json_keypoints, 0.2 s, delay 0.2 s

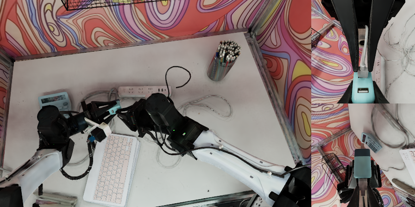R 351 74 200, 43 80 -42, -58 -12 -81, 13. L 384 96 174, 32 -94 -9, -57 -12 -81, 26. Camera 149 -10 792, 35 -5 -94, -15 -99 0
{"right": {"points": [299.8, -22.3, 250.9, 360.8, 75.5, 213.5, 341.9, 71.6, 187.0]}, "left": {"points": [345.0, 208.9, 185.3, 370.5, 93.1, 155.5, 396.9, 98.5, 193.1]}}

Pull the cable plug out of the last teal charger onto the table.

{"right": {"points": [280.9, -29.3, 271.2, 332.8, 72.9, 234.3, 321.8, 70.6, 217.8]}, "left": {"points": [359.1, 218.0, 164.6, 395.4, 105.4, 142.0, 407.4, 107.8, 157.8]}}
